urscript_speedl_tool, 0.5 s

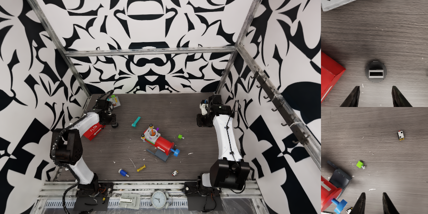R 219 706 439, -15 92 35, 99 15 3, 23. L -365 841 547, -2 92 40, 100 -1 7, 45. Camera 921, -2 78 62, 100 2 0

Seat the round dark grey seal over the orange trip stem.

speedl(in_tool([0.001, 0.000, 0.000, 0.00, 0.01, -0.01]), a=5) # right
rq_move(192) # right
speedl(in_tool([0.002, -0.001, -0.001, 0.01, 0.01, 0.00]), a=5) # left
rq_move(124) # left
